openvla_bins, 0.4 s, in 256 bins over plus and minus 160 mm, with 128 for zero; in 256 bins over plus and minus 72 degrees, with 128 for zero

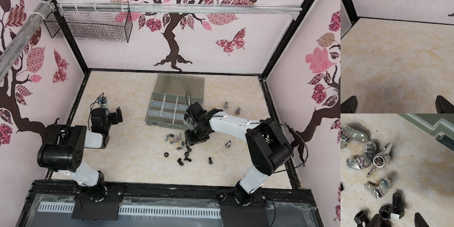R 99 138 920, -27 52 81, 90 -17 41, 37. L -310 -18 977, -8 -55 83, 100 -8 4, 88. Camera 897, 0 -55 -83

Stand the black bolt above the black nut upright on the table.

128 128 128 128 128 128 110 128 128 128 128 128 128 255
